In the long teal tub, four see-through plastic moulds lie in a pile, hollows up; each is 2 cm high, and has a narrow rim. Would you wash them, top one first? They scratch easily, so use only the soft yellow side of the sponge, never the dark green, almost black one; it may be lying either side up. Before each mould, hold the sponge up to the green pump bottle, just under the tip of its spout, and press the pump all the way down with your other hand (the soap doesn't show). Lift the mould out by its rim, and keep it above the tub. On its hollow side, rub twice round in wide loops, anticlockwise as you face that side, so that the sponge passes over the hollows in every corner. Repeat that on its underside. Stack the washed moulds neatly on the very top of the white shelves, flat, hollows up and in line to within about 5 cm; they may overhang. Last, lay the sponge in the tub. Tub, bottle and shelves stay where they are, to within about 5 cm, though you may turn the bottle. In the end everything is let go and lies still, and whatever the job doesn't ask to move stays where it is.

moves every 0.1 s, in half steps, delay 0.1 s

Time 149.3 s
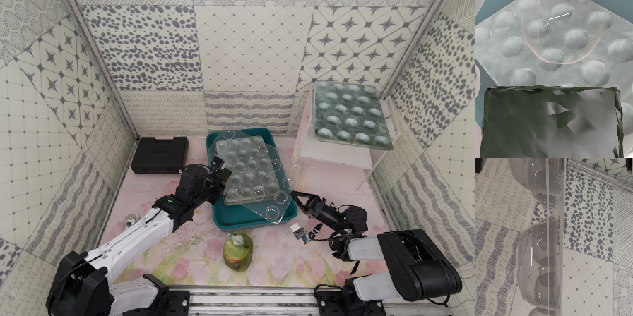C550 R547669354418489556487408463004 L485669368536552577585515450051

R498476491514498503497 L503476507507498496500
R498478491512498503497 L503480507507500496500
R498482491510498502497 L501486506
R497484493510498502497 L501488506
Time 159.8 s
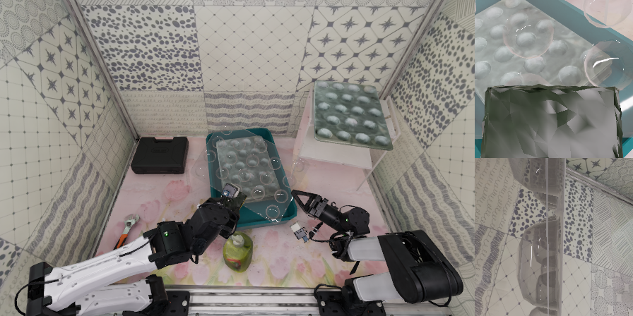C550 R546665353417483554489411455004 L497657335540548578585513449051

R501510502 L461486458501486502500
R501510502 L463490467501486504500
R500510502 L467492467501488504500
R500508502 L467488476501486502500
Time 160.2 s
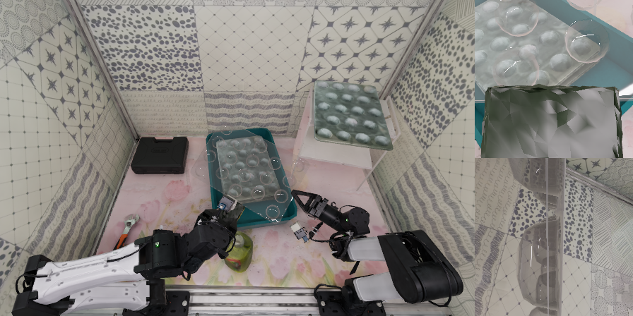C550 R546665353417483554489411455004 L495655326540548578585513449051

R500510502 L467490482501488502500
R501510502 L470490487503488503500
R500508502 L472490489504490501500
R500508502 L474490488504490501500
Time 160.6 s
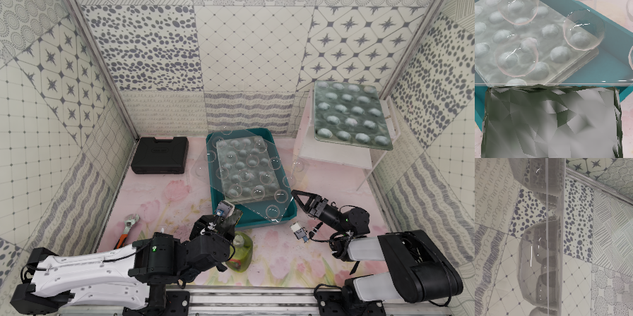C550 R546665353417483554489411456004 L494654322538549578586513450051

R500508500 L474490490504490501500
R500508500 L475488492504492501500
R500508500476496513497 L478490499503492503500
R498508500455490526497 L479492503503492503500
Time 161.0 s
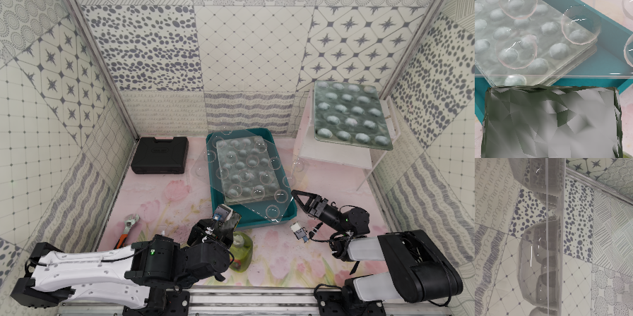C550 R546665353417483554489411456004 L493654319538549578586512451051

R500508500421484547497 L483492504505492503500
R500506500397478564497 L485492505505494503500
R500506500377474576498 L486492505505494503500
R500506500367472584498 L486492505505494503500
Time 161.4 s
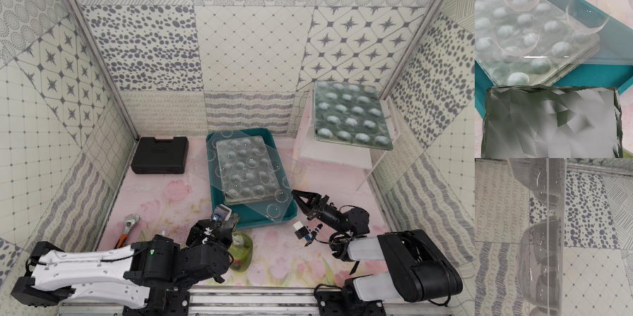C550 R546665353417484554511401487003 L492654319537549579587512452051

R500506500362472587498 L489494504503496503500
R500506500360470588498 L491498502
R500506500360470588498 L496500501
R500506500358470590498
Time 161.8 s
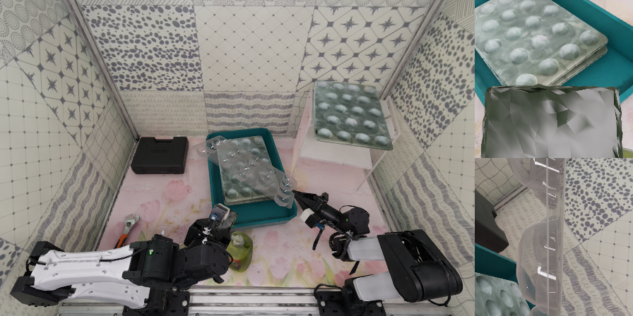C550 R546665352417484553545424547004 L490653320535548580587514454051

R498506500358470590497
R498506500358470590497
R500506500358470588497
R500506500358470588497
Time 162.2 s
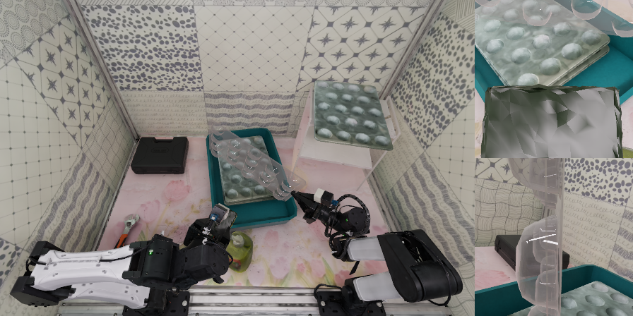C550 R546665352417484553555491583004 L490653320534548581588514454051

R500506500358470588497
R498506500358470590497
R498506500375474577497
R500506500392478567497
